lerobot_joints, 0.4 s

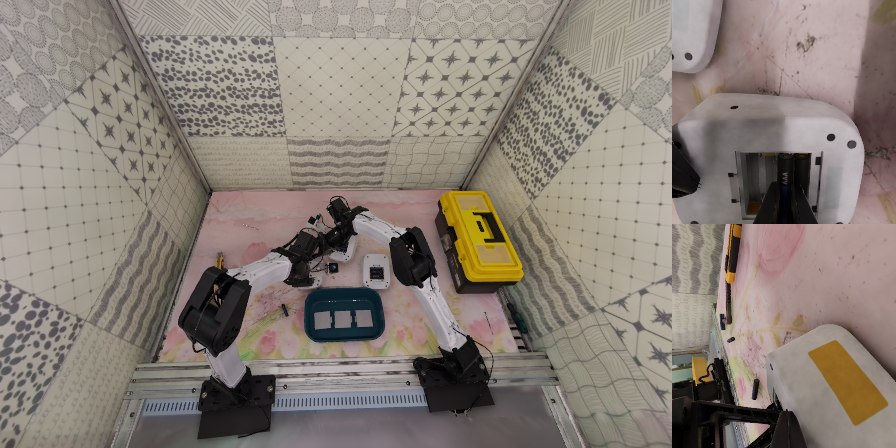R joints 30 146 122 -49 -55 7, 391 87 64, -28 79 -55, 36 -44 -82, 0. L joints -33 102 61 -28 -4 61, 330 106 45, 33 -15 -93, -94 2 -34, 9. Camera -110 63 902, 60 -7 -80, -9 -100 2
{"right_j1.pos": 30.2, "right_j2.pos": 145.8, "right_j3.pos": 121.6, "right_j4.pos": -49.3, "right_j5.pos": -54.8, "right_j6.pos": 7.4, "right_grip.pos": 0, "left_j1.pos": -32.7, "left_j2.pos": 101.9, "left_j3.pos": 61.2, "left_j4.pos": -28.4, "left_j5.pos": -4.3, "left_j6.pos": 60.9, "left_grip.pos": 10}

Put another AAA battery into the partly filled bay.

{"right_j1.pos": 30.1, "right_j2.pos": 146.2, "right_j3.pos": 121.1, "right_j4.pos": -49.2, "right_j5.pos": -53.5, "right_j6.pos": 7.6, "right_grip.pos": 0, "left_j1.pos": -32.8, "left_j2.pos": 102.0, "left_j3.pos": 61.3, "left_j4.pos": -28.5, "left_j5.pos": -4.2, "left_j6.pos": 60.6, "left_grip.pos": 26}
